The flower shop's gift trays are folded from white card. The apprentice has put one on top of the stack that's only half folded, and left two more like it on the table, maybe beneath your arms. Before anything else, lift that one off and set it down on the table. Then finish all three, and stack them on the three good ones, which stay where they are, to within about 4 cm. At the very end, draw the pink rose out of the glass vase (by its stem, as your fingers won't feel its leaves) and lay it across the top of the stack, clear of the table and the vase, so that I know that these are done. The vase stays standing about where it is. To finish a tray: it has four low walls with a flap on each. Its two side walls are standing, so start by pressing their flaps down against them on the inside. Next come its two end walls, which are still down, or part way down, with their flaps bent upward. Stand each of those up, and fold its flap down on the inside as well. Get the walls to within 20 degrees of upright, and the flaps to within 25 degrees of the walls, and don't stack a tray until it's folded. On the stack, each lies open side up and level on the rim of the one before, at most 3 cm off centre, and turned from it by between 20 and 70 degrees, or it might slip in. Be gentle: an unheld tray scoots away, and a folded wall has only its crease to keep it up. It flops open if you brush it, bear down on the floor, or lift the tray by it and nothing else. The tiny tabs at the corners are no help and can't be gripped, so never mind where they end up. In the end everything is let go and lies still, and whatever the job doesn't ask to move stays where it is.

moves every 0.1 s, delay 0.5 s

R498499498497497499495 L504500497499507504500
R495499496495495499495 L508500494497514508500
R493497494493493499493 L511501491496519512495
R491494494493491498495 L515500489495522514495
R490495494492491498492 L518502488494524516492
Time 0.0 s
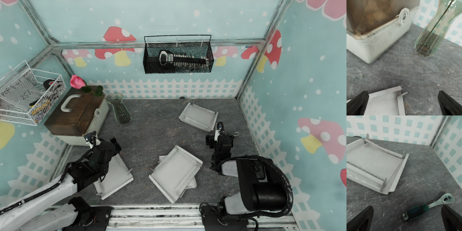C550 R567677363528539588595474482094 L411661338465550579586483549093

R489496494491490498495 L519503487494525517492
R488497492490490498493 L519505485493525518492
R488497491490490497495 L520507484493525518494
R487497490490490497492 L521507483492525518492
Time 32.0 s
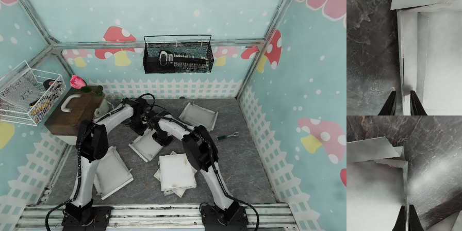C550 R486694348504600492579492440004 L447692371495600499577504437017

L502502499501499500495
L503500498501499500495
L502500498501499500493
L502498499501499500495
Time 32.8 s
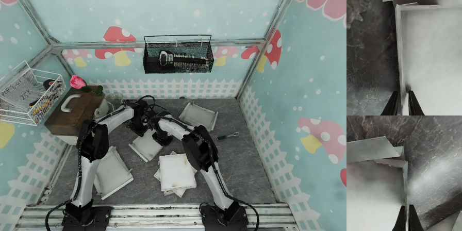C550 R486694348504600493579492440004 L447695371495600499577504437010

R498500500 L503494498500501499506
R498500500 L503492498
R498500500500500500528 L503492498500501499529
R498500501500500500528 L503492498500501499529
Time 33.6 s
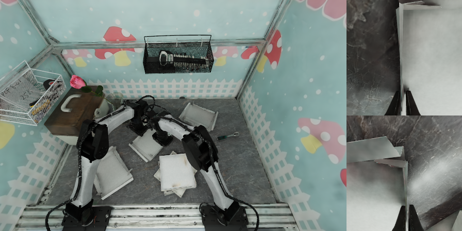C550 R486694348504600493579492439022 L447695372494600500578505438025

R500491498 L502479503
R499477499 L503466503
R504472499500493500500 L498463502503508499500
R511472498501485499500 L491467498502515500500
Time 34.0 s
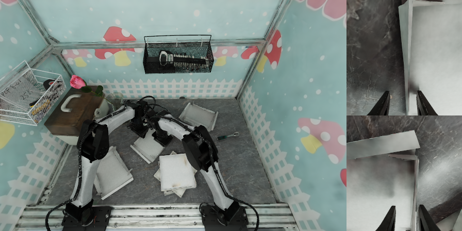C550 R486693349504600494579493439031 L447695370494600498577504437034

R520480496501478498500 L484477493501522501500
R523480498502475498500 L481484493501525501500
R524483504503473499495 L479491492501527501500
R523487509504472499495 L477496491501527502500
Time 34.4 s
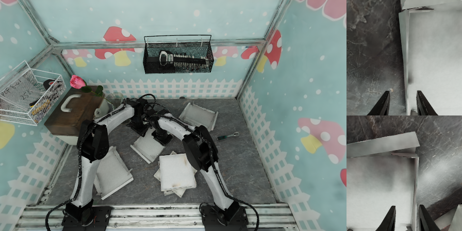C550 R485689350503600495580495440031 L448688372495600501577504436034

R521492512504471499494 L479500490502528501500
R519495515505471499500 L482502490503528501500
R515495518506471500500 L485502490504528500500
R514494521506471500500 L487501491505528500500
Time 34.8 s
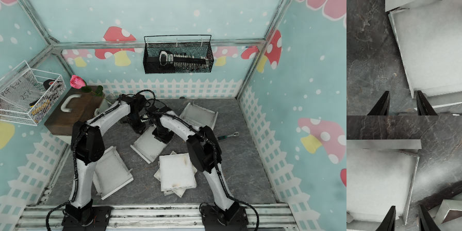C550 R489684350504600497591495458030 L446681369496600503560504420034

R510493523506470501500 L489502489505528500500
R508493525506470501500 L491502488505528500500
R503493528507470501495 L494503487505528500500
R500497529506470501495 L496503486505528500500
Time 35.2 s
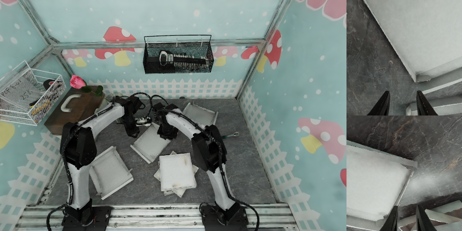C550 R496684354504600500598496482025 L441680363497600502536503407034

R497503527504470501494 L500503486504528500500
R495507525503470500500 L503503485504529500500
R494508522502471500500 L507504486504529500500
R492506520502471500500 L508504485504529500500
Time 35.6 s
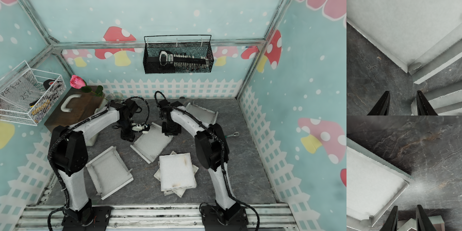C550 R499681362503600506600497508023 L439680357499600505510505401034

R490505517502471500500 L509504487503528500500
R490506515501472500500 L510504489503527499500
R493507508500478500500 L508505493502520499500
R494508506499480500500 L507507494502519499500
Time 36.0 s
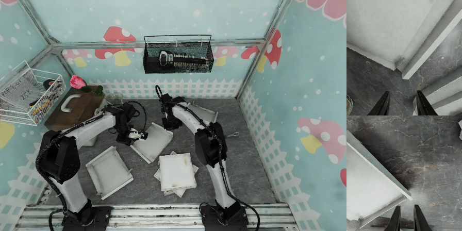C550 R498680373500599514593495538017 L439680350501600507479507403034

R494509503499481500500 L508507495502518499500
R493509506500482501500 L509508494502518499500
R493510505500482501500 L509508495502517499500
R492510504500483501500 L508509497501516499500
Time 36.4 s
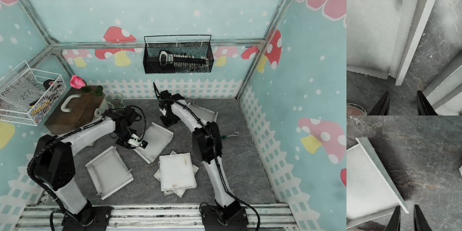C550 R495680379496598517582493557017 L442679346503600509457509410034

R492510504500483501500 L508510498501516499500
R493509503499485501500 L507510498501514499500
R495508502499489501500 L505510497500510499500
R496508500498493502500 L503508498499505499500
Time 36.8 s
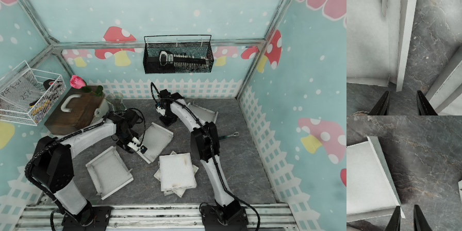C550 R493681381495598517571492569017 L444680344505599509443510419034

R498508499498496501500 L502506499
R498508499498498502500 L502506499
R498508499498499501500 L502506499
R499508499 L501506499
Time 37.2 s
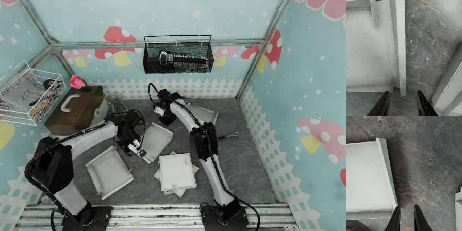C550 R491681383492598518561490578017 L446682343506599510432511428034

R500508498 L501505499
R501506499 L500504499
R501502499 L500504499
L499504499
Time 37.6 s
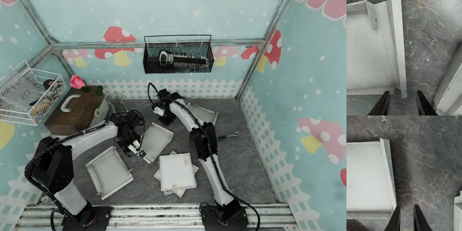C550 R491681383491598518559491580017 L446682343507599510431512429034

L499503499
L499503499
L499502500
L499502500
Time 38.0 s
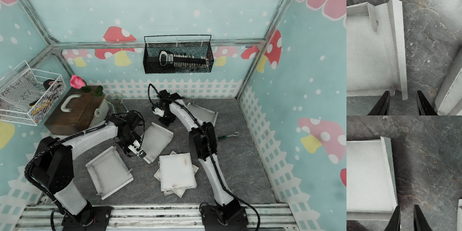C550 R491683382491598516559492580017 L447682343508599510431512429034

hold
hold
hold
hold
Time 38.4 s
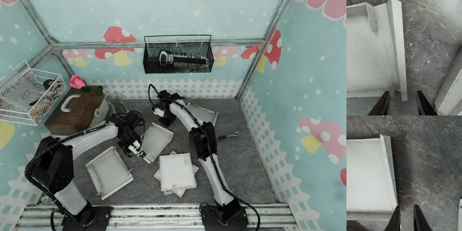C550 R491683382491598515559493580017 L447683343508599509431512429034

R500499500500496500500 L505499495503497498500
R501499500500492500500 L510499491505493496500
R501508500500492500500 L510508493505493496500
R501518501500495501500 L510510501506495496500
R501524500499497501500 L508511509506496496500
R499522501 L507512510505497497500
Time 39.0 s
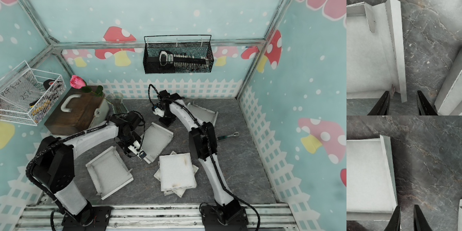C550 R491683382491598516559492581017 L447684342507599509431511429034

R497512505503499502500 L506511509504498498500
R496510506503499502500 L505512507503498498500
R496507503503499502500 L504509505502498499500
R495502502503499502500 L504506504
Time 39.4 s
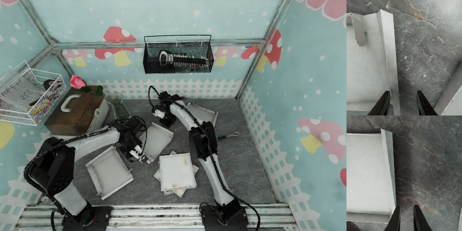C550 R492690381492599513554494584017 L448689339508599510434513426034

R496500501 L503503503502499499495
R496493503 L503501502502499499495
R497490504503499502500 L502500501501499499492
R497490503 L502499502501499499492
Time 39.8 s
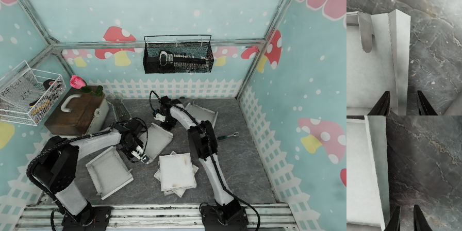C550 R492695381491599513554494584017 L449692340509599512434515426034

R497491502 L502499502501499500493
R498491502 L502499501
R498491501 L502499501
R498491501
